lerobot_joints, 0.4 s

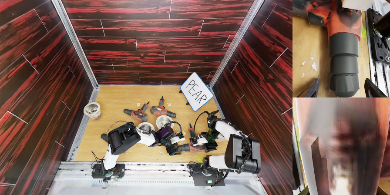R joints -14 79 38 -62 -2 -108, 137 -329 30, -22 8 -97, 97 10 -21, 68. L joints -65 114 55 15 29 -2, 124 -146 27, -17 -77 -62, -92 -9 37, 69. Camera -134 62 897, 63 0 -78, 0 -100 -1
{"right_j1.pos": -13.7, "right_j2.pos": 78.5, "right_j3.pos": 38.3, "right_j4.pos": -62.0, "right_j5.pos": -1.8, "right_j6.pos": -108.3, "right_grip.pos": 73, "left_j1.pos": -64.6, "left_j2.pos": 113.7, "left_j3.pos": 54.6, "left_j4.pos": 15.1, "left_j5.pos": 28.9, "left_j6.pos": -2.4, "left_grip.pos": 74}

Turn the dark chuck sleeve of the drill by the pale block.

{"right_j1.pos": -13.7, "right_j2.pos": 78.5, "right_j3.pos": 38.3, "right_j4.pos": -62.0, "right_j5.pos": -1.8, "right_j6.pos": -108.3, "right_grip.pos": 29, "left_j1.pos": -64.1, "left_j2.pos": 113.6, "left_j3.pos": 55.8, "left_j4.pos": 13.3, "left_j5.pos": 31.4, "left_j6.pos": -3.5, "left_grip.pos": 75}
